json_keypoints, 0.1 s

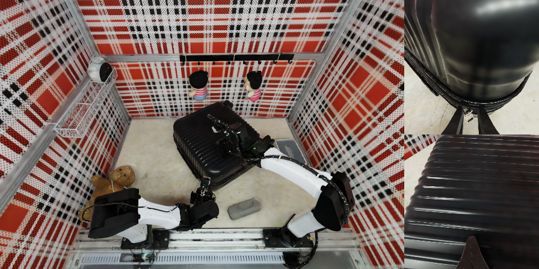R 353 -16 230, 61 48 -63, 62 -78 0, 0. L 198 38 108, 89 -26 -38, -28 -96 0, 16. Camera -121 55 878, 64 0 -77, -1 -100 -1
{"right": {"points": [279.8, -72.9, 306.6, 346.6, -7.8, 230.4, 359.0, -23.5, 230.5]}, "left": {"points": [91.1, 68.3, 154.0, 192.8, 20.3, 108.5, 202.7, 54.8, 108.4]}}

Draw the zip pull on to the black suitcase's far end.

{"right": {"points": [274.9, -76.8, 288.4, 334.1, -14.5, 204.0, 346.9, -29.8, 204.0]}, "left": {"points": [86.9, 70.8, 155.0, 188.7, 22.9, 109.8, 198.5, 57.1, 109.6]}}
